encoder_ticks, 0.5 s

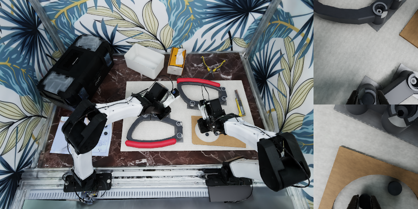R joints 16 74 29 -21 1 1, 250 -235 28, 38 10 -92, 25 -97 0, 16. L joints -47 110 72 -17 7 10, 315 -58 74, 29 -50 -82, -85 -52 2, 24. Camera -114 6 887, 49 -1 -87, -4 -100 -1
2232,2886,2373,1810,2055,2062,16,1509,3297,2869,1854,2127,2160,24

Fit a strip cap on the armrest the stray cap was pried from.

2032,2959,2607,1651,1974,1877,2,1485,3494,3258,1370,2062,2154,23
